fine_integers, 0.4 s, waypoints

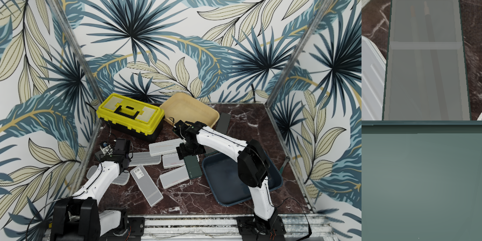R 307 -4 75, 10 2 -99, 27 -96 1, 90. L 256 381 81, 35 52 -78, 70 -70 -15, 93. Camera -112 54 883, 63 -1 -78, -1 -100 1
30715,-398,7473,-31048,-4273,-1601,8975,25640,38123,8142,-24698,-9514,-7654,9318

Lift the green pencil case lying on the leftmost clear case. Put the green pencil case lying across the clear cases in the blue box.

30597,-189,6536,-30815,-4309,-2024,8860,25085,38241,5835,-24728,-9370,-7620,9342
